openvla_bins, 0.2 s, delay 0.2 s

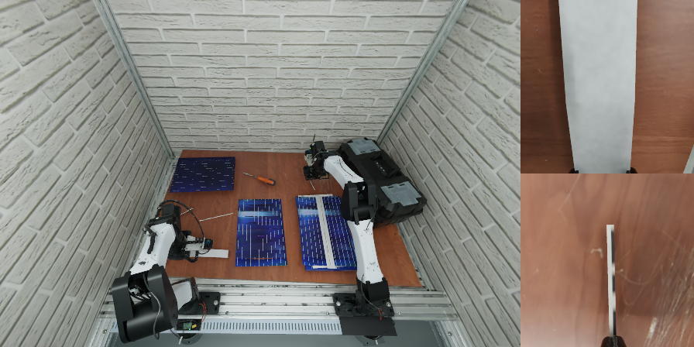R 256 17 1084, -9 34 94, 98 -16 15, 2. L -289 307 814, -1 62 78, 3 78 -62, 29. Camera 878, 0 -64 -77

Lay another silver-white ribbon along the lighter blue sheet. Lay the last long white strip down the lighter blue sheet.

128 127 126 127 128 128 0 128 128 128 128 128 128 67
